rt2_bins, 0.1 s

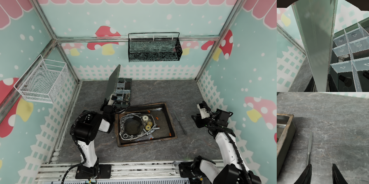R 294 -343 140, 73 21 -65, 26 -96 -2, 34. L 451 274 107, 95 28 -13, 16 -80 -58, 16. Camera -86 55 886, 62 -2 -79, -1 -100 1

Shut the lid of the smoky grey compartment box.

0 128 128 128 128 128 128 159 128 128 128 128 128 128 225
